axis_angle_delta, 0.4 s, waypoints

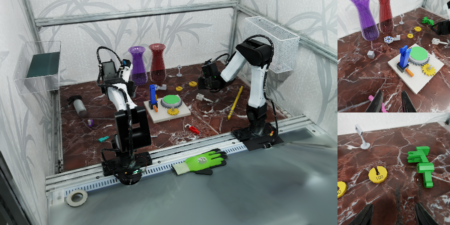R 406 -227 67, 86 -15 -48, -19 -98 -3, 55. L 248 219 219, 70 -54 -47, -61 -79 0, 25. Camera -805 397 861, 76 -26 -60, -32 -95 0

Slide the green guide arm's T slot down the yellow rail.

right position: 3.0 -6.3 -2.3; rotation: -0.29 -0.94 0.18 9.7; gripper: 5.6
left position: 0.0 0.0 0.0; rotation: -0.22 -0.02 -0.98 0.1; gripper: 2.6
